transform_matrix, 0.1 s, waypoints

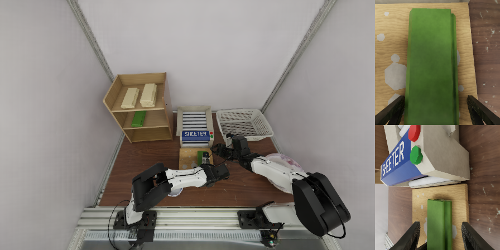R 335 -122 96, 51 58 -64, -4 -73 -69, 52. L 233 -53 34, 53 -2 -85, -4 -100 0, 88. Camera -42 39 795, 64 1 -77, 0 -100 -1
right matrix: 0.860 -0.042 0.508 0.335 -0.376 -0.725 0.577 -0.122 0.344 -0.687 -0.640 0.096; gripper: 0.052
left matrix: 0.846 -0.038 0.532 0.233 -0.034 -0.999 -0.019 -0.053 0.532 -0.002 -0.847 0.034; gripper: 0.088

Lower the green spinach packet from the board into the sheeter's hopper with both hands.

right matrix: 0.862 -0.045 0.505 0.336 -0.372 -0.733 0.570 -0.122 0.345 -0.679 -0.648 0.096
left matrix: 0.846 -0.029 0.532 0.232 -0.031 -1.000 -0.005 -0.048 0.532 -0.012 -0.847 0.030; gripper: 0.076
